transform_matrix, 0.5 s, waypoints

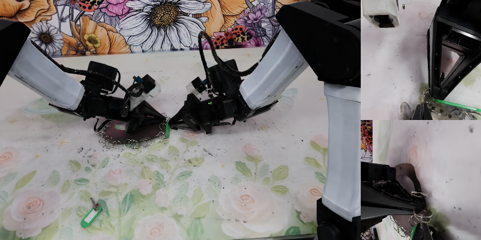R 349 -40 21, 25 82 -52, 10 -56 -82, 2. L 367 -5 17, 8 -89 -44, -99 -10 3, 2. Camera -137 -39 512, 71 -3 -71, -6 -100 -2
right matrix: 0.962 0.105 0.252 0.349 -0.153 -0.558 0.816 -0.040 0.226 -0.823 -0.520 0.021; gripper: 0.002
left matrix: 0.073 -0.994 0.076 0.367 -0.439 -0.100 -0.893 -0.005 0.896 0.032 -0.444 0.017; gripper: 0.002

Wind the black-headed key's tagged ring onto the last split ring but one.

right matrix: 0.959 0.094 0.266 0.350 -0.165 -0.580 0.798 -0.042 0.229 -0.809 -0.541 0.021; gripper: 0.000
left matrix: 0.048 -0.992 0.113 0.368 -0.478 -0.122 -0.870 -0.003 0.877 -0.012 -0.480 0.018; gripper: 0.000
